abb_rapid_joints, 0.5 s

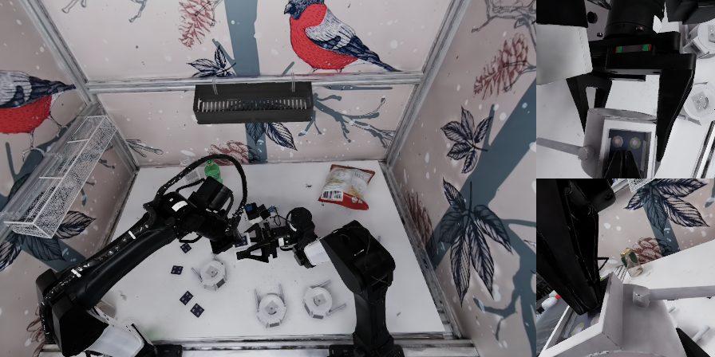R joints 31 114 46 72 -74 31, 263 33 173, -25 97 3, 86 24 -46, 78. L joints -39 90 87 -63 14 27, 257 44 222, 16 -43 -89, -93 -36 1, 4. Camera -97 -62 895, 65 2 -76, 0 -100 -3
T_ROB_R: MoveAbsJ [30.7,114.2,46.3,72.0,-74.4,30.9], vmax, fine, tool0;
T_ROB_R: g_MoveTo 77.7;
T_ROB_L: MoveAbsJ [-38.7,89.7,87.1,-62.8,14.2,26.6], vmax, fine, tool0;
T_ROB_L: g_MoveTo 4.4;

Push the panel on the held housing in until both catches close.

T_ROB_R: MoveAbsJ [29.4,110.5,41.4,66.8,-70.7,27.1], vmax, fine, tool0;
T_ROB_R: g_MoveTo 65.9;
T_ROB_L: MoveAbsJ [-38.9,92.9,96.1,-70.9,14.0,26.8], vmax, fine, tool0;
T_ROB_L: g_MoveTo 35.7;
